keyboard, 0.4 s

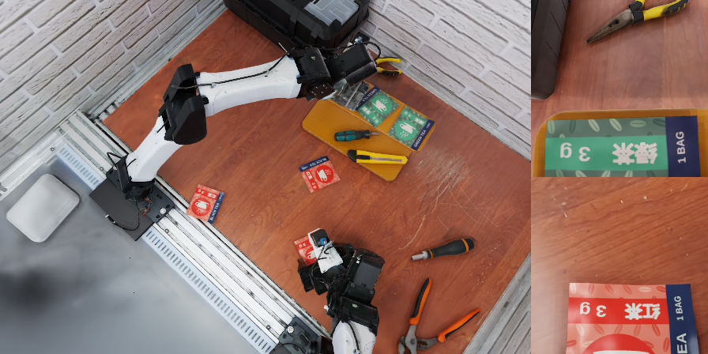R 125 920 82, -29 77 57, 90 1 44, 89. L 182 795 488, 35 78 52, 82 2 -57, 88. Camera 957, 0 96 29, 100 0 0

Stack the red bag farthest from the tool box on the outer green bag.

R> f20 w2 L> a4 r37 s3
